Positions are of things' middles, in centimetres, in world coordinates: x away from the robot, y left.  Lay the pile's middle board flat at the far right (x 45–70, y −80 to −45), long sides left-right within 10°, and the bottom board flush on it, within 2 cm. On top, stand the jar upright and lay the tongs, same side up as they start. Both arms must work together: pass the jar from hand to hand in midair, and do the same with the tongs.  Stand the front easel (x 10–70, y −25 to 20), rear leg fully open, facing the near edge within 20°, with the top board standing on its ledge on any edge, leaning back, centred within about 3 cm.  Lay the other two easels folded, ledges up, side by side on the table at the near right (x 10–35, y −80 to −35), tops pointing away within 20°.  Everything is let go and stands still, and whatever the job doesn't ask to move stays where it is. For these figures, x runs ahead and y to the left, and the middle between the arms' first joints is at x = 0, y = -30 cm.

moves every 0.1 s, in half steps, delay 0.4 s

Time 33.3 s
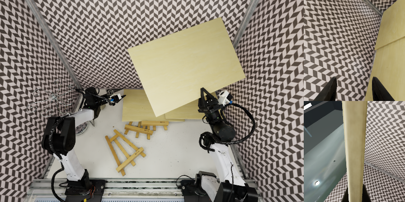C551 R551604351464436568483576563008 L453662397586505551533572439040

R537372421544524528492 L477548492413492447500
R537378427541524527492 L475548492413492445500
R535384435535524525492 L471550491415488445500
R535388445531524524492 L468552490415486445500
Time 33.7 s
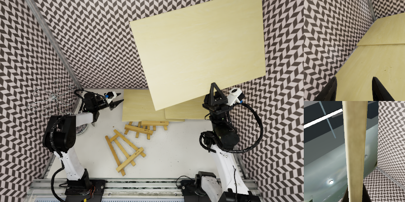C551 R554584338476416548484552584008 L448673396585508553549527417040

R528400462523520522492 L468552488415486445500
R525412482516518519492 L468550488415484445500
R519430507502514515492 L474550487415486443500
R514446535491510512492 L481548487415488443500
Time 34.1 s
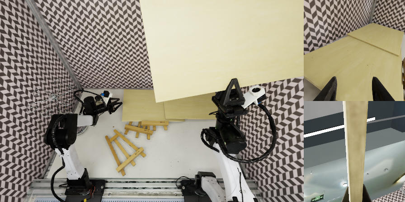C551 R557562319489402519491520597008 L444683395583511554555475421040

R507466568477504509492 L490542489417492444500
R504476590468500504492 L498536491419494444500
R502488606461498500492 L504526493428498451500
R498494611457496499492 L507522496435500454500
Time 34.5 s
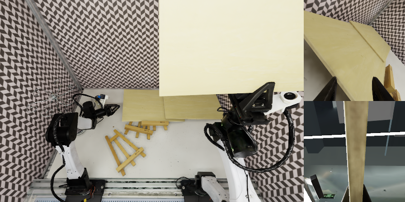C551 R561548299499401490499490599008 L439693393581514556549430448040

R497496609457496499492 L508512500450500462500
R497496607457496499492 L507506504462500472500
R497496607457496497492 L505496505478500480500
R495496606457494497492 L504488507489502487500
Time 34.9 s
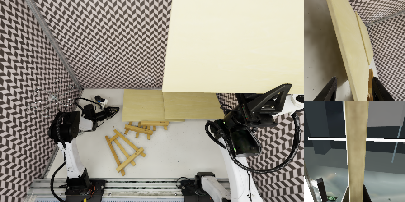C551 R562546297501401486501486599008 L439700391583516553529406484040

R496496604457494497492 L504486507498502491500
R495496600459494498492 L504484507
R496496590461496498492 L503484505507502498500
R497498576468496498492 L503484505508502500500
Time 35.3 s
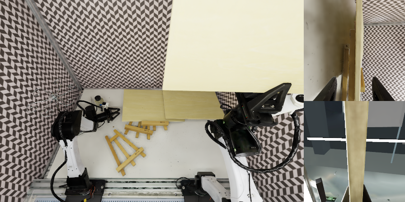C551 R562546298502401486502486599008 L440703391584517551517402504040

R497498559472498497492 L503484505508502500500
R497498545478500498492 L503486505508502500500
R497498534484500498492 L503488503506502500500
R499500529488502499492 L502494500
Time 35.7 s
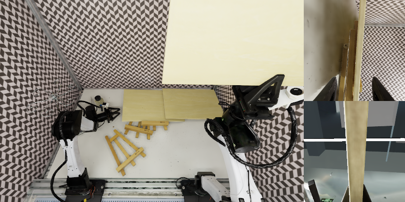C551 R562545305502400494500494600008 L440703391585516550515401506040

R498500514494502499492
hold
R499498496
R501498488
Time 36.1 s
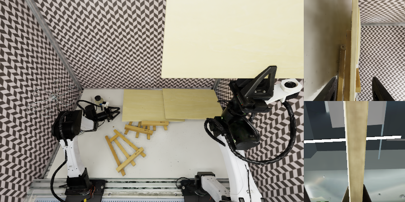C551 R561545311501400504499504600008 L440701392585514550515401502040

R502498484
R502498486
R501500488
R501500488
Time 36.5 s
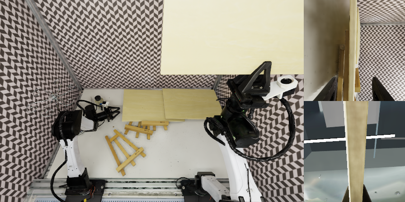C551 R561546314501400507499507600008 L440701392585514550515401502040

R500500492
R499500496
hold
hold
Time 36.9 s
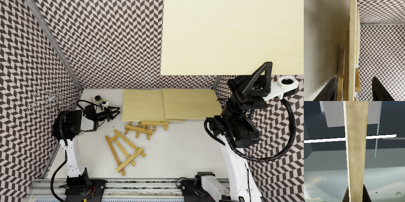C551 R561546312501400505499505600008 L440701392585514550515401502040

hold
hold
L504502507500496500500
L509502515
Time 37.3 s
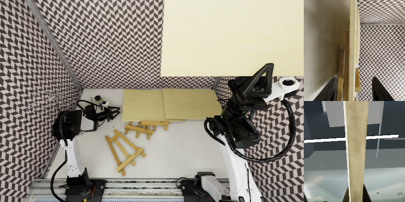C551 R561546312501400504500504600008 L440701392585514550515401502040

L525506525
L540506531
L552506532
L552508530
R501500504 L543506527502496500500
R501500504 L532504527
R501500504 L519500521
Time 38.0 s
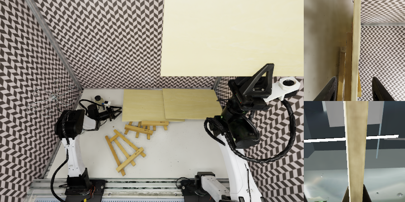C551 R561545311501400504500504600008 L445703395586514549515401503040

L512498518504496501500
L507496512
L503496511
L502496509502496500460
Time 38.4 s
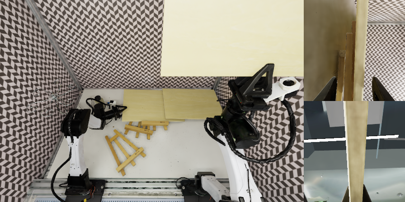C551 R561545311501400504500504600008 L452705398586515548515401504040

L500496506502496500460
L500498506502496500482
L501504504498496500493
L501504504498496500493
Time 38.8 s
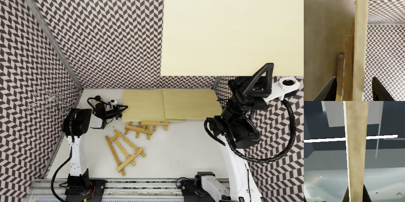C551 R561545312501400505500505600008 L453705398586514548515401503019

L501504504498496500493
L499504504
L499504504
L498504501
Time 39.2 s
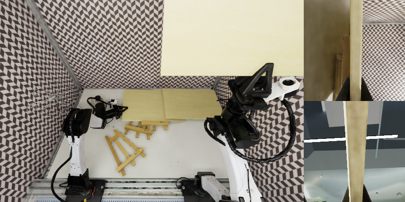C551 R561545312501400505500505600008 L453704399587513548514401501008

L498504501
L498504501
L498504501
L496504501
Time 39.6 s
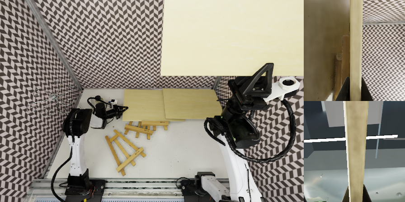C551 R561545312501400505500505600008 L453704399586513549514401501008

L496504501
L496504501
L496504501
L496502501
L496502501
L498504501
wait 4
L497516495487498509493
L496530491477498517493
L499502489473498524493
L501470488474498530493
L505440487476500535493
L505428487476500537493
L508428485476500539493
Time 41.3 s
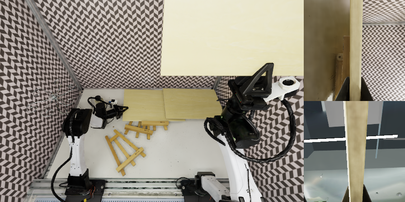C551 R561545312501400505500505600008 L454704399585517549518402504009

L511428482476500539493
L512426478475502541493
L508426475475502543493
L511420472477506542493
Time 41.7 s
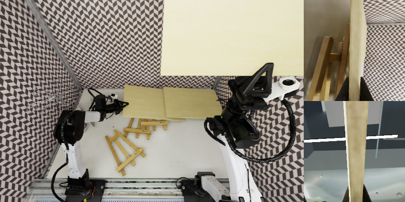C551 R561545312501400505500505600008 L457689400582531548533406505009

L512416468481512543493
L494412474487514534493
L481414485493520527493
L449446491494518515493
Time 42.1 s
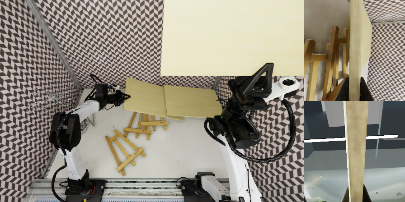C551 R561545312501400505500505600008 L462673402577545546548413505009

L423464493494516509493
L406472486493512502493
L406466486494508499493
L426460483497508497493
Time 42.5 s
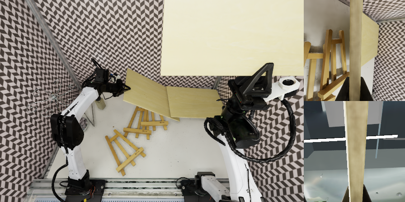C551 R561545312501400505500505600008 L461657405571556543561421502009

L447452482500506494493
L469454484502508492493
L483456485508510494493
L493460488510510494493
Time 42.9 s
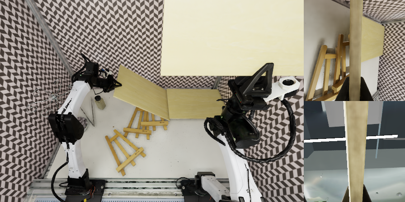C551 R561545312501400505500505600008 L445654407568559543564424504009

L499462489510512494493
L502462490510512492493
L503464488510512492493
L503466488510510492493
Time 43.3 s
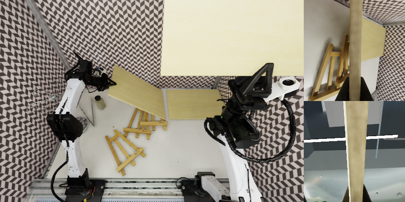C551 R561545312501400505500505600008 L440653407567561542564424507009

L503466488512510493493
L503466488510510494493
L507468489510510494493
L510468492510508494493
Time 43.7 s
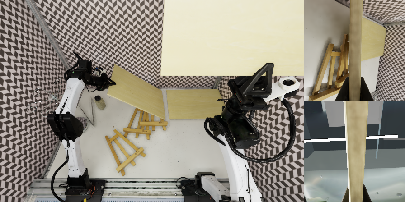C551 R561545312501400505500505600008 L440653407567561542564424507009

L512474495510506494493
L509476498509504496493
L509478498507504496493
L509478498507504496493
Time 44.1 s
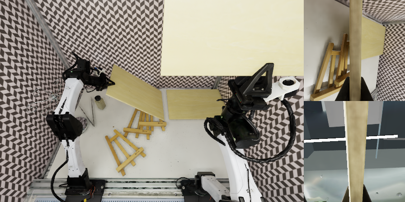C551 R561545312501400505500505600008 L439652406569560541564423505008

L509478498507502496493
L506478500507502496493
L506480500507502496493
L506480500505502497493
